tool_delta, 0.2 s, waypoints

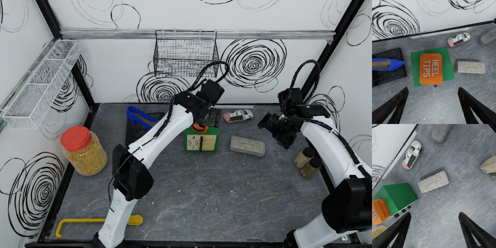R 330 648 497, -4 91 42, 76 30 -58, 88. L 68 617 553, 13 80 59, 98 -1 -20, 91. Camera 861, 1 76 64, 100 -1 0

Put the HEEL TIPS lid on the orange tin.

R500500500500500500501 L508497486500504498501
